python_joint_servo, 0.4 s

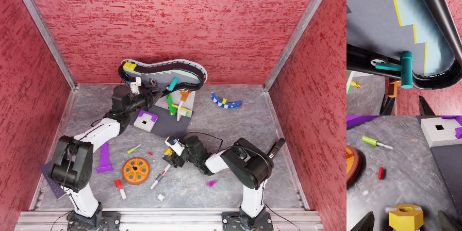R joints 40 110 37 39 -19 -11, 303 8 27, 41 74 -54, 87 -49 0, 77. L joints -18 102 67 30 35 -80, 465 53 277, 59 -80 -7, -6 -13 99, 28. Camera -132 21 962, 57 -3 -82, -1 -100 3
right.servo_j([0.694, 1.920, 0.648, 0.679, -0.324, -0.188])
right.gripper.move(0.077)
left.servo_j([-0.306, 1.773, 1.171, 0.519, 0.610, -1.402])
left.gripper.move(0.028)

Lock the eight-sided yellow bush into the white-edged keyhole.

right.servo_j([0.706, 1.974, 0.684, 0.703, -0.312, -0.179])
left.gripper.move(0.027)
